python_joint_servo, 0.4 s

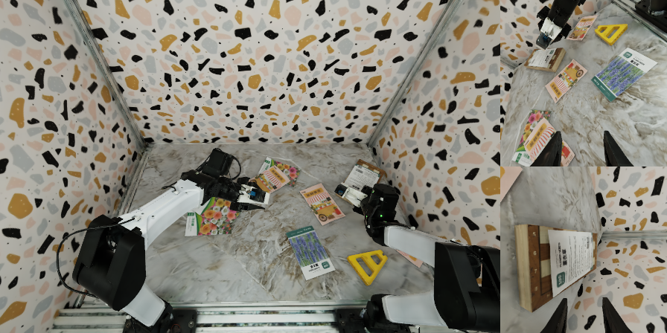R joints -6 84 30 26 11 -74, 391 -375 118, 84 -28 -46, 38 -31 87, 34. L joints -27 95 70 -29 50 75, 301 12 200, 0 -86 -51, -87 25 -42, 39. Camera -55 61 795, 64 -2 -77, -1 -100 1
right.servo_j([-0.103, 1.469, 0.524, 0.450, 0.201, -1.295])
right.gripper.move(0.034)
left.servo_j([-0.467, 1.665, 1.228, -0.498, 0.870, 1.309])
left.gripper.move(0.039)

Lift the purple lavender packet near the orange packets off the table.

right.servo_j([0.004, 1.465, 0.608, 0.226, 0.196, -1.075])
right.gripper.move(0.095)
left.gripper.move(0.040)
